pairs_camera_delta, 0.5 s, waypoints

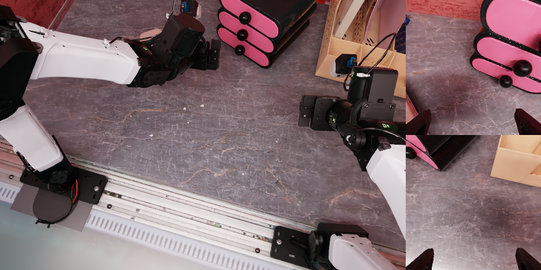R 269 -64 661, 2 -30 95, 100 4 -1, 85. L -7 -227 745, 36 -48 80, 93 23 -28, 89. Camera 704, 0 -40 -92

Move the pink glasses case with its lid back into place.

R: position x=+0 y=+0 z=+0 rotation rx=-0.1 ry=+0.0 rz=+0.0 grip=-1 | L: position x=-60 y=-13 z=+15 rotation rx=-21.3 ry=-12.3 rz=-14.0 grip=+1
